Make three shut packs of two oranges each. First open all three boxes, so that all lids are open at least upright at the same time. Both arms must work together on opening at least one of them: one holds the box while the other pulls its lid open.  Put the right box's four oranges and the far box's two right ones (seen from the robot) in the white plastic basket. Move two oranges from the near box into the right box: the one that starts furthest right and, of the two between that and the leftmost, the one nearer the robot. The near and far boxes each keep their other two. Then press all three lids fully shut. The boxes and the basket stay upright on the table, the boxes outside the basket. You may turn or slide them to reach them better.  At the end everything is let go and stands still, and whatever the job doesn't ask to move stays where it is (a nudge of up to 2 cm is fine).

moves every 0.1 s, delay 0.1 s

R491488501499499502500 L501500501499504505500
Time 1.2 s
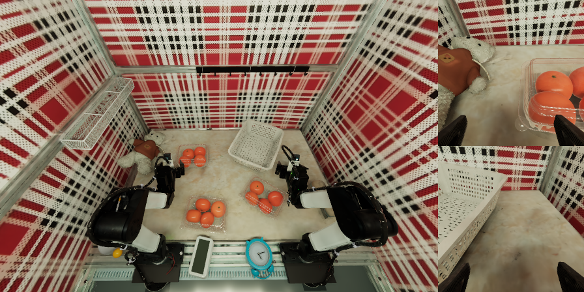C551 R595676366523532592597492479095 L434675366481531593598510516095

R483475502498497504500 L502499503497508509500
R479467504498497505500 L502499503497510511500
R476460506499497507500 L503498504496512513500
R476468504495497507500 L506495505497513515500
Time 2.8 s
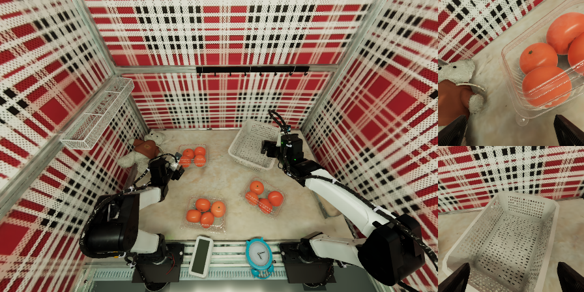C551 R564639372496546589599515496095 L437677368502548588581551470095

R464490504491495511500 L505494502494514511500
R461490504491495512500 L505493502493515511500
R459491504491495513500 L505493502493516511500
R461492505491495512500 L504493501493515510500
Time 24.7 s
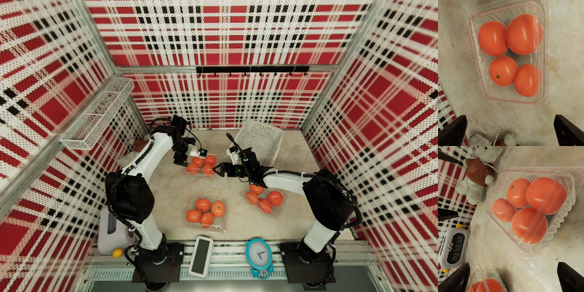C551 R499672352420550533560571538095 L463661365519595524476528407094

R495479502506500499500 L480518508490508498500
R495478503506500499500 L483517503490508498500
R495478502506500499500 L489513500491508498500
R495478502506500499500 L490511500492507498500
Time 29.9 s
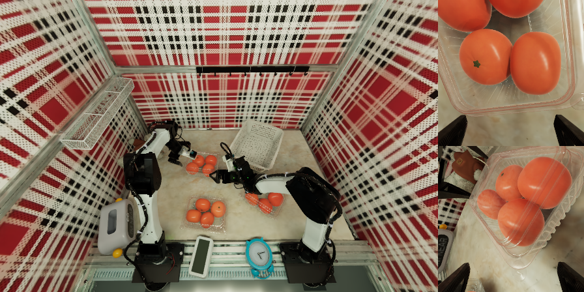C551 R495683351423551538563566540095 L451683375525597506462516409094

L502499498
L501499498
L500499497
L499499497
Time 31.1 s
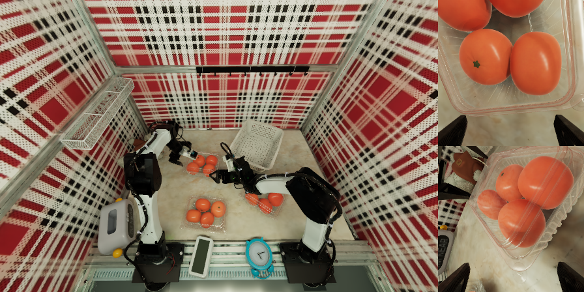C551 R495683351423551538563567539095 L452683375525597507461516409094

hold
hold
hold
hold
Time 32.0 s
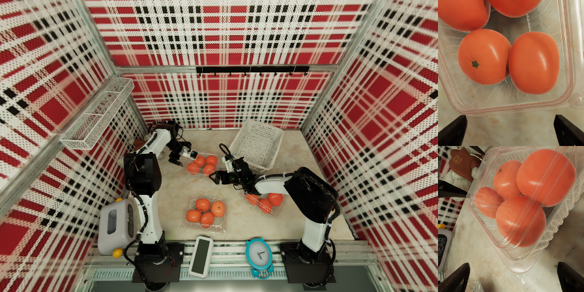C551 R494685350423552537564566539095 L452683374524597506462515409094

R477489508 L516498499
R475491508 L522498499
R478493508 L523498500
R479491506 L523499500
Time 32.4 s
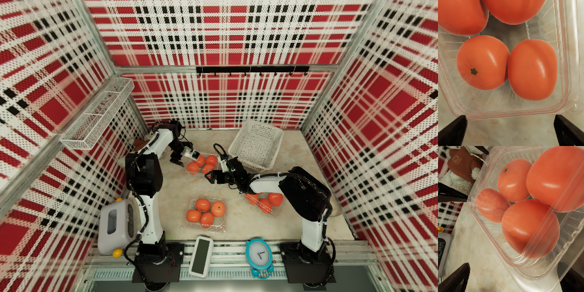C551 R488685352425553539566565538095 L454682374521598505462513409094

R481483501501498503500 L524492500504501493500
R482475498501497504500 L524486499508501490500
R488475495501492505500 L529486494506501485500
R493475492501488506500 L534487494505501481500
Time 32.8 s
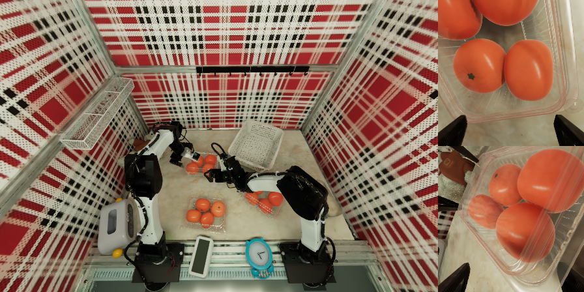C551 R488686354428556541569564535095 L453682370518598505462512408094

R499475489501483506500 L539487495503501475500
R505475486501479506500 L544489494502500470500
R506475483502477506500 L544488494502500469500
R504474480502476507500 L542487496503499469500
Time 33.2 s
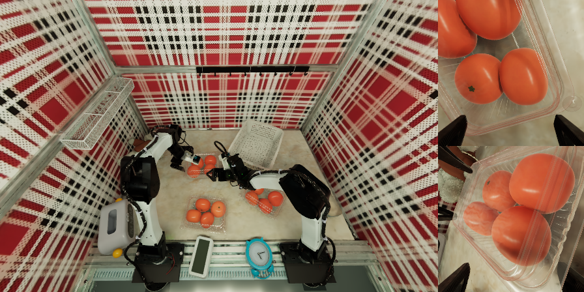C551 R492687355425557535567564538095 L457682365527596502464512407094

R496475481503480507500 L535489502503500475500
R491477482502484507500 L530491508503500480500
R487482483502487507500 L526490513496500487500
R487487483502488508500 L525490515489500491500
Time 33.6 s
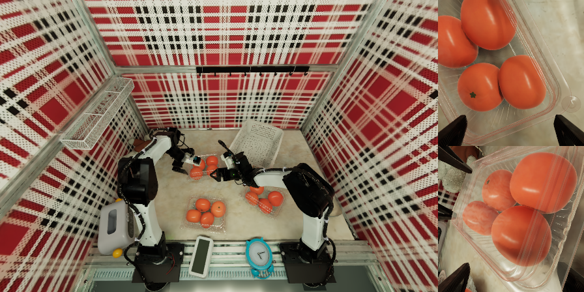C551 R495687354423557529563564544095 L461682361538593500467513407094

R486486484501488508500 L524491515486499492500
R487486484501489507500 L523497508486499493500
R486486483500489507500 L521501502486499494500
R486486483500489507500 L521502501486498495500
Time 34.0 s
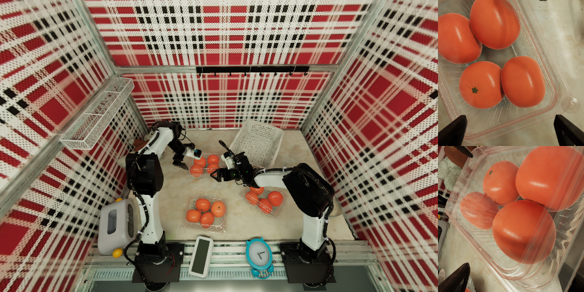C551 R496687354422556529563563546095 L461678366537592490467503406095

R485485484500489507500 L521505502488499495500
R484484485500489507500 L521508503490498495500
R485484485500489507500 L520508502492498494500
R486484486500489507500 L520508502494498494500
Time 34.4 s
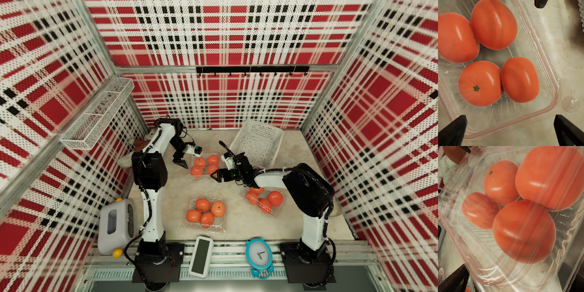C551 R496687354422556529562563546095 L461676366535592481467493406095

R488485486500490507500 L519497501501498491500
R490485487500490507500 L518486502508499489500
R494484488500490507500 L515485502508499489500
R497484489500491506500 L513483505508499489500
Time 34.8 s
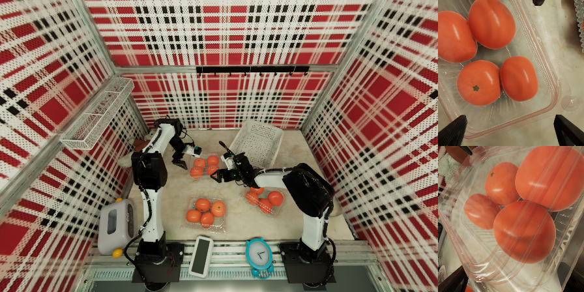C551 R495687352421555526560564547095 L461676364535592480468492406095

R509484494501494505500 L503486510507499489500
R520485499502496504500 L492490509506499490500
R530485503502498504500 L486487506513500488500
R536486508503500502500 L480485503519500488500
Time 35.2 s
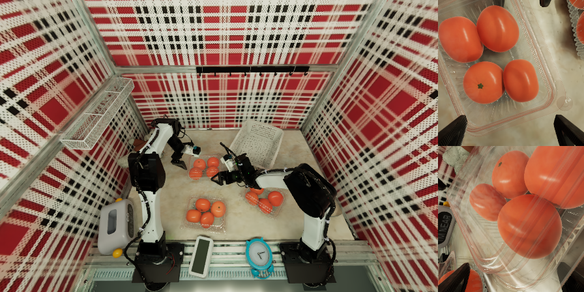C551 R496687348417553519554568550095 L460674363539590481468494405095

R529484509503501501500 L489482496526496489500
R519482506503501500500 L501478497532493491500
R511481503 L509479497535489493500
R509482502 L512480503536487493500
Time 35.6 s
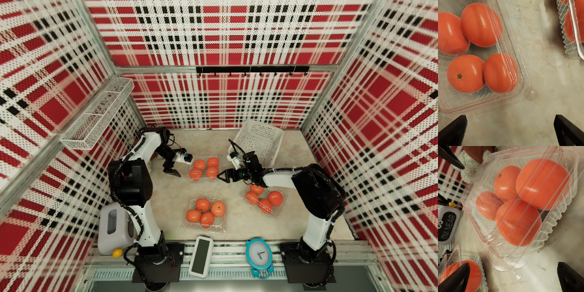C551 R503682350415549520552568552095 L454672350544590497475508403095

R510482503500502501500 L517486509535485493500
R510480504501502504500 L522489514534485493500
R509477504502503507500 L530492519533485493500
R509477504502503508500 L531492524531485494500
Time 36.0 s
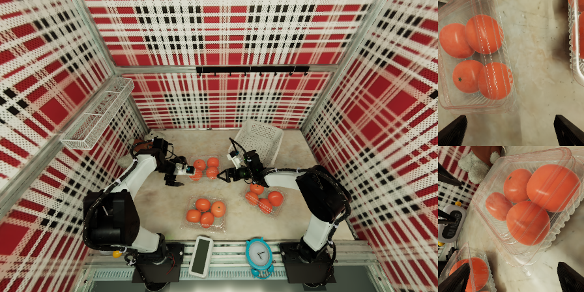C551 R503679349414547518549569554095 L459673342544588519487527405095

R510479506502504507500 L525489530528486495500
R509480508502504507500 L520488534525488495500
R509482508501504506500 L516487535523489495500
R509484508501504505500 L515488532521491495500
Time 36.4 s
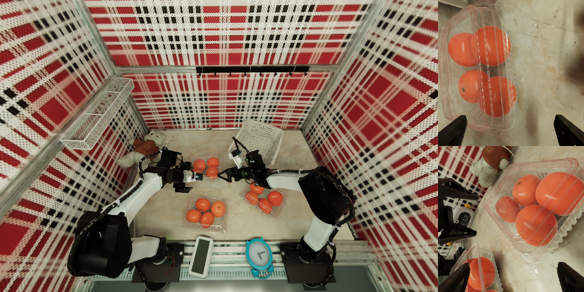C551 R503675348411541518544571555095 L467677342541583536497541409095

R508485507501504504500 L514486529519493495500
R509486507501505503500 L512484528518494495500
R509487507501505503500 L511482527517495495500
R509488508500505503500 L511483524517496496500
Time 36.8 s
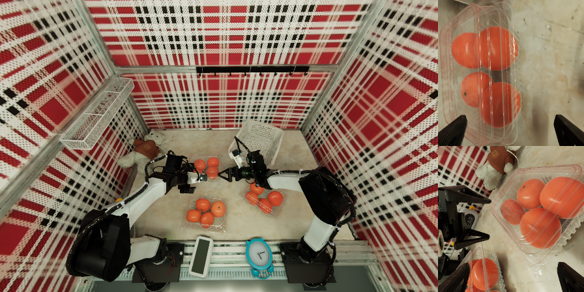C551 R503673348409538519541572556095 L470680344539581544502547412095

R509489508500505502500 L512484523516497496500
R509489508500504502500 L512484522516497495500
R510490508500505502500 L509482522515498495500
R510491508500505501500 L507481521514498495500
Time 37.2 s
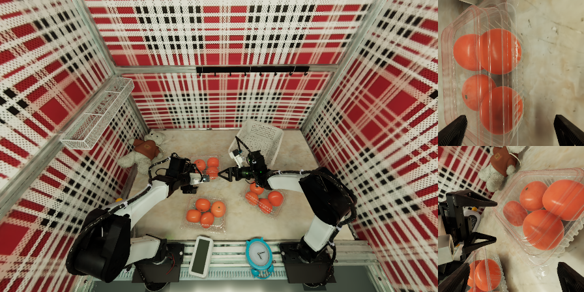C551 R503672348409536519540573556095 L471681344537579548504551414095

R510492508500505501500 L506480520513499495500
R509492508500504500500 L507480519512500495500
R509492508500504500500 L507480518511500496500
R508494507500504500500 L507480518511500496500
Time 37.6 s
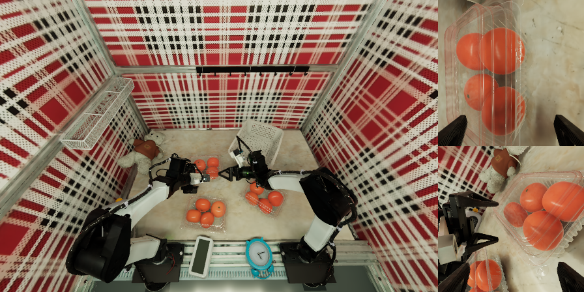C551 R504671349408535520540573556095 L471681345537578550506552415095

R505498504499503499500 L506481517511500496500
R503502501 L505483515510500496500
R502505501 L504486512508500497500
R501504501 L503490508505501498500
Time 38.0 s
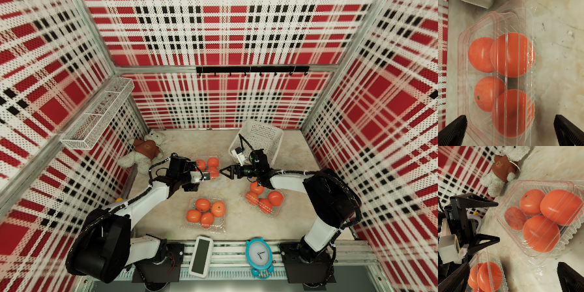C551 R505669350409534522540573555095 L473678348538574555507557418095

R501502501 L502494504503501499500
L501497502
L501498501
hold
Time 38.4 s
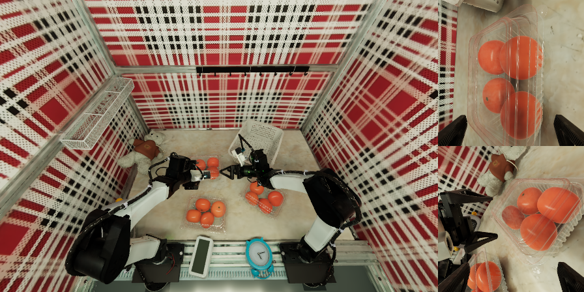C551 R505670350409536522542573554095 L473677350539572558508560420095

hold
hold
R498499500 L498501505500503500500
R497499500501501501500 L494502510499505500500
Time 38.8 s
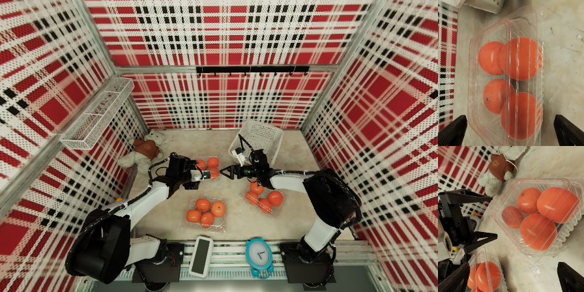C551 R506670350409536522542573554095 L473677350540571558507560420095

R496499500 L495502516499504500500
R495498500 L496504519498503501500
R494498500502501501500 L500506516498502501500
R493498500502501501500 L500505514
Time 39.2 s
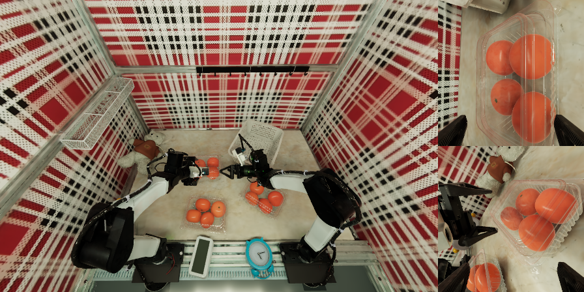C551 R506670351410536524543573553095 L472675355542570557505561421095

R492498499 L498501511
R491498499502501502500 L497496510
R489499499 L497487510
R486500499 L497481510496500501500
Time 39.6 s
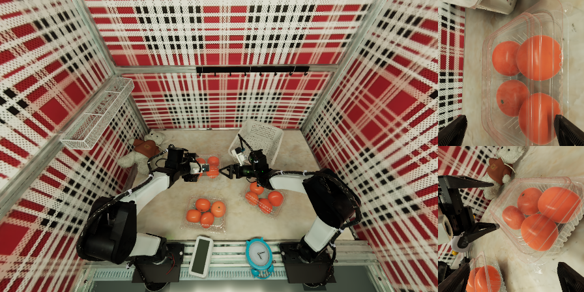C551 R505670351410535526544573553095 L472673359543569558504562422095

R480503500 L497482509495500501500
R475506501 L497486508494500501500
R475512504 L496496504493500501500
R478515506 L496501503492500502500
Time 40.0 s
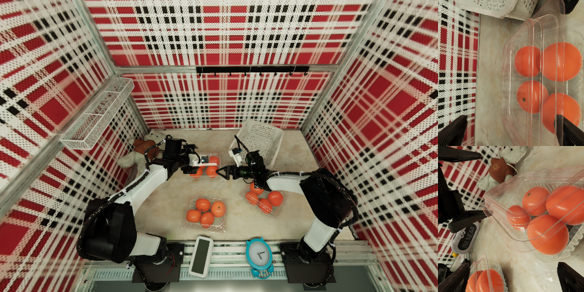C551 R499671350410535525543573553095 L473661364543567560505564424095

R486518507 L496503502493500502500
R490519508 L496502503494499502500
R492512506 L496494510494499501500
R493507504 L496486518494499501500
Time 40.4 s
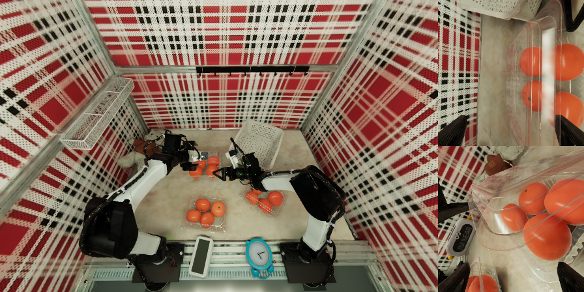C551 R497675351410535526544573553095 L472658366543569558504563423095

R494507502 L495483522495499501500
R495505502 L495485524494500501500
R495503502 L495491523493500501500
R495502502 L496496522492500501500
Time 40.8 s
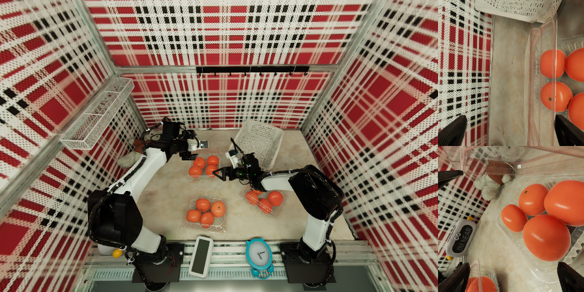C551 R497675351410534527543573553095 L472648375543567560505565424095

R495502502 L496501519492500502500
R495502502 L496505515492500502500
R495502502 L496507514492500501500
R495502502 L495510510493500501500
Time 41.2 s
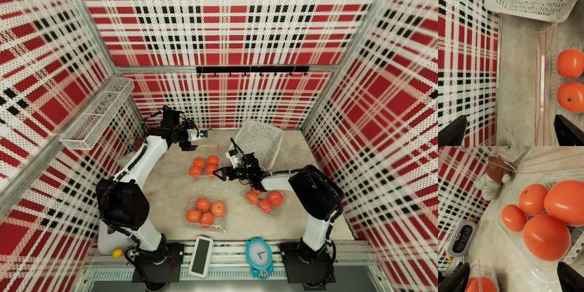C551 R497675352410534527543573554095 L472642384543568559504564423095

R496503501 L496512509493500501500
R497505500 L496513507493500501500
R498505498 L497512508494500501500
R498503498 L497512508494500501500
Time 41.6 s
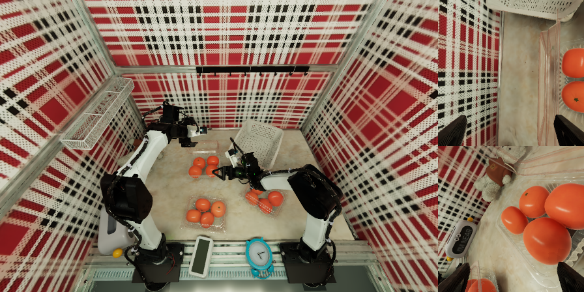C551 R496675352410533527543573554095 L471641387543569558504563423095

R499503498 L497512508494500501500
R499503499 L497512508495500501500
R500503499 L497513506495499501500
R500503499 L496515503494499501500
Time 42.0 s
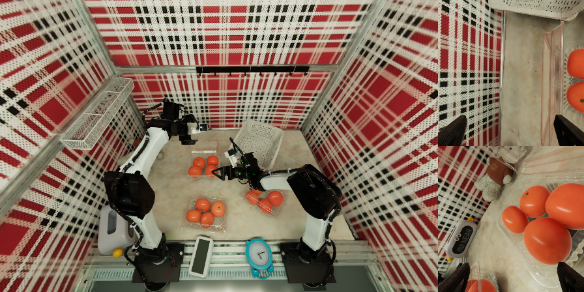C551 R496675352409533527542572554095 L471640390543569558504563423095

R501503499 L496515502494499501500
R501503499 L496515501495499501500
R501503499 L497515501495499500500
R501503499 L497515501495499500500
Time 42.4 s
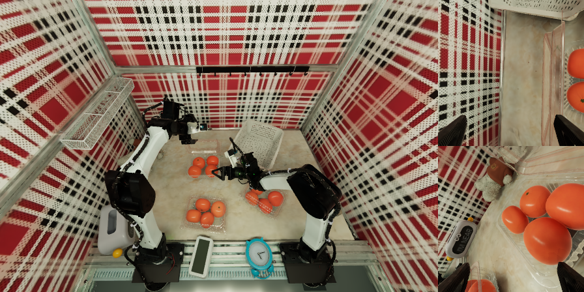C551 R496675352409533527542572554095 L471640390543569558504563422095

R501503499 L497515501495499501500
R501503499 L497514500495499501500
R501503499 L497514500495499501500
R501502499 L497514499495499501500
R501502499 L497514498495499501500
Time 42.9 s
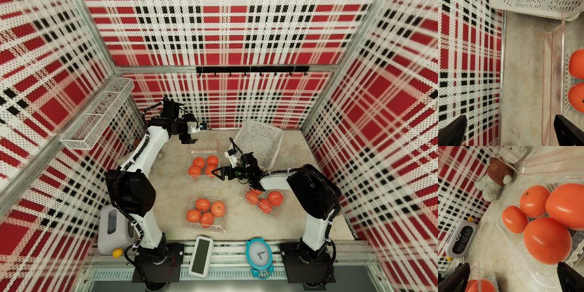C551 R496675352409533527542572554095 L471640391544569558504563422095

R501502499 L497514497496499502500
R501503499 L498513497496499502500
R501502499 L497513497496499502500
R501502499 L497513497496499502500
R501502499 L498513497496499502500
R501502499 L498513497496499502500
R500502499 L497513497496499502500
R501502499 L497513497496499502500
R501502499 L497513497496499502500
R501502499 L497513497496499502500
R501502499 L498513497496499502500
R500502499 L498513497496499502500
R500502499 L498513497496499502500
R501502499 L497513497496499502500
R500502499 L497513497496499502500
R500502499 L498506496496499502500
R500502499 L498499495496499502500
R500502499 L498494488496499502500
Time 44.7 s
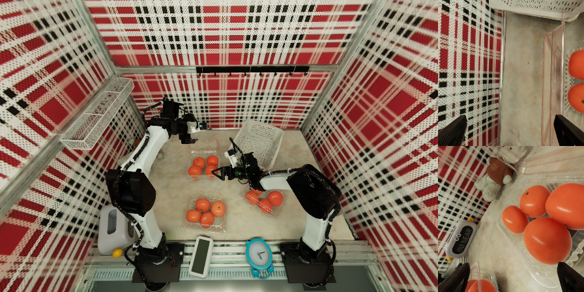C551 R496675352409533527542572554095 L471640390544570557504562421095

R500502499 L498490482
R500496499 L498489484
R500489500 L499488487
R500489500 L502478493505501499500
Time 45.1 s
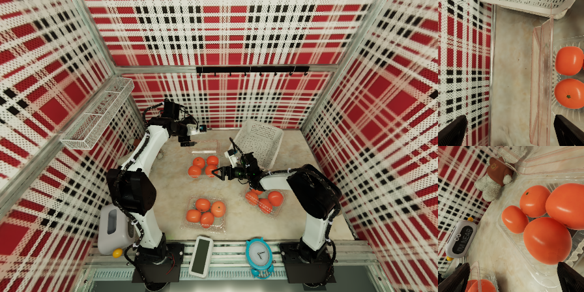C551 R496675352409533527542572554095 L470644387541576551504554416095

R500485500 L503472498508501498500
R499481501 L504470499509501498500
R499477502 L504470500510501498500
R498473503 L504470500510501498500
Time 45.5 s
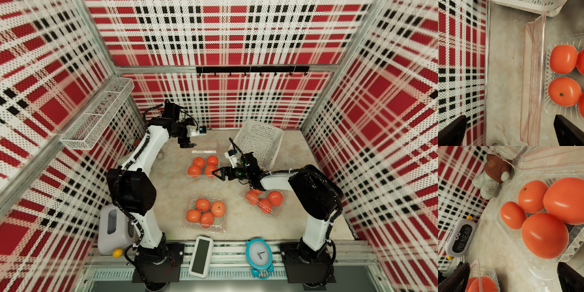C551 R496676351410536525544573552095 L469645386541577549504552415095

R497469504504500502500 L503474501509501498500
R495461506507500504500 L503484502506501499500
R493452509510500507500 L502496502
R492448512512500508500 L502504502
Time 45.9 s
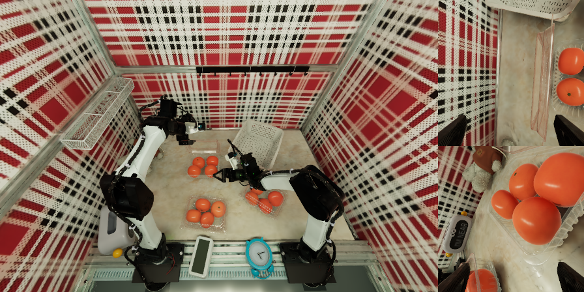C551 R498680349413543522549575545095 L469637386541572556505560420095

R491449514513500509500 L502505501
R491451513513500509500 L501505501
R492453513513500509500 L501505501
R492453513513500509500 L501505500
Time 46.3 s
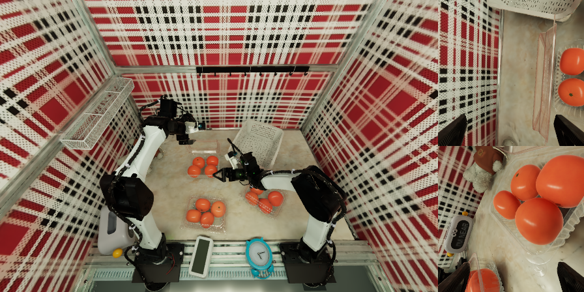C551 R498678349413544522549575545095 L469636386541571556505560420095

R492453513513500509500 L501505500
R492457512512500508500 L501505500
R494469509509500506500 L501505500
R497486504505500503500 L501505500
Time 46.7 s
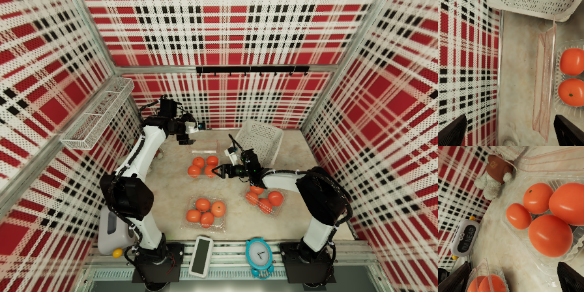C551 R496669351410536525544573552095 L469636386542571556504560420095

L501504500
R501504500 L500504500
R501505499 L500502500
R501505499
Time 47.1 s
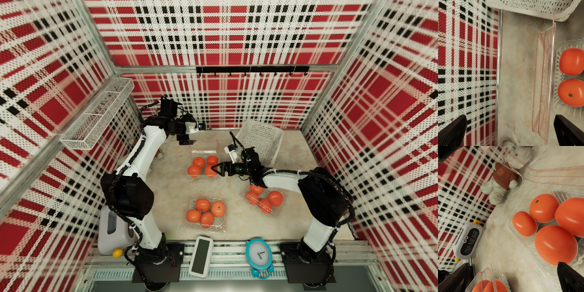C551 R495665352409533526542573554095 L470637386542572556504560420095

R501505499
R501505499
R501505499
R501505499
R501505499
R501505499
R501505499
R501504499
R501503500
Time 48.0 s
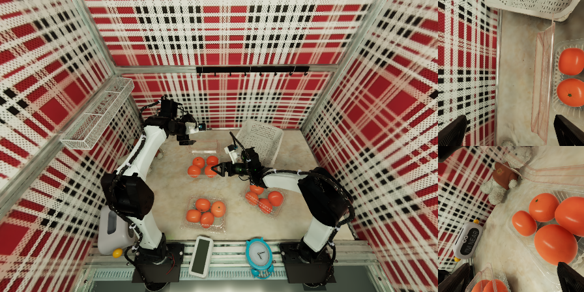C551 R495666352410534526543573554095 L470638386542572555504559420095

R500503500
R500503500
R500502500
R500502500 L504502491497500500500
R500502500 L506504484495500500500
R500502500 L507505480493500500500
R500502500 L505504481494499500500
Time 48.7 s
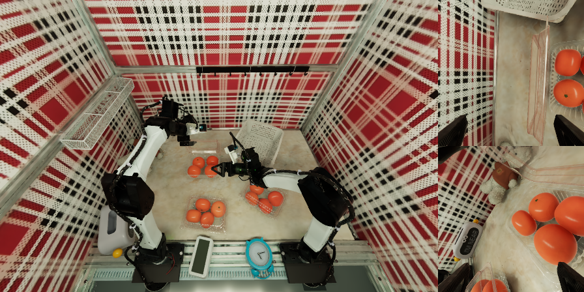C551 R495666352410534526543573554095 L471639384542574553503557418095

R500502500 L503502488501498503500
R500502500 L503501494507497505500
R500502500 L502496498510497505500
L501489504513496505500
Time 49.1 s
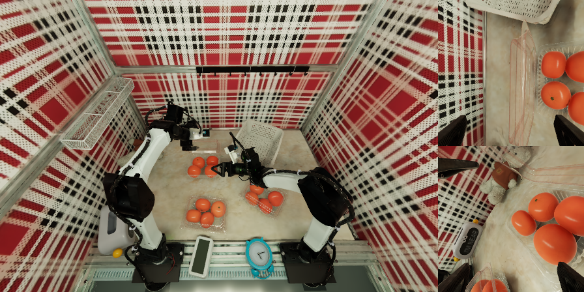C551 R495666352410534526543573554095 L474645380541577548500553415095

L499486508515496504500
L498488508515495505500
L499489508515496505500
L498486507514496504500
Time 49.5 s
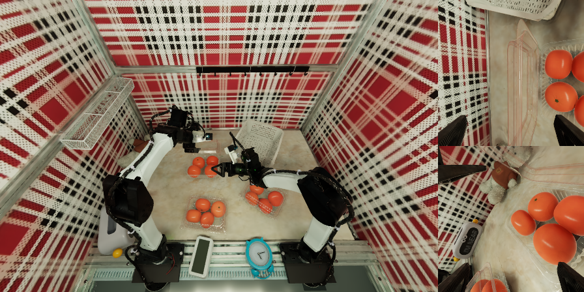C551 R495666352410534526543573554095 L476647381537575554498559419095

L496484506511497502500
L495481505510497501500
L495481504508497501500
L494483502507497501500
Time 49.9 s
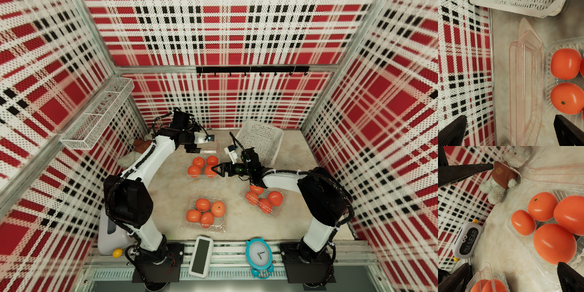C551 R495666352410534526543573554095 L476647382535573558498563422095

L495484501506497501500
L496486500505498500500
L498491500504499500500
hold
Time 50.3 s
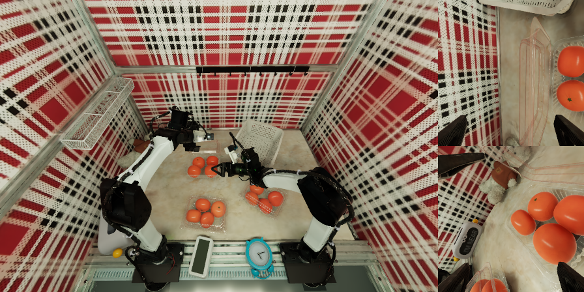C551 R496666352410534526543573554095 L475643382534570563499567426095

L499503500
L500503500
L500502500
L500502500
